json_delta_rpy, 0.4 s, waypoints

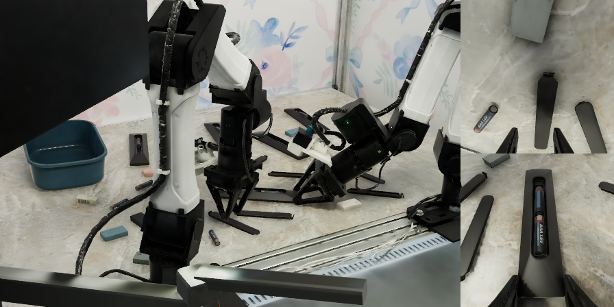R 180 -59 14, 46 64 -62, 81 -58 0, 43. L 151 116 35, -2 7 -100, 45 -89 -7, 31. Camera -829 658 639, 80 -44 -40, -48 -88 1

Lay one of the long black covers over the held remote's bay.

{"right": {"rotation": {"roll": 0.1, "pitch": -0.1, "yaw": 0.0}, "grip": 0.36}, "left": {"position": {"x": -3.5, "y": -8.8, "z": 5.3}, "rotation": {"roll": -3.6, "pitch": -1.6, "yaw": -2.3}, "grip": 0.35}}
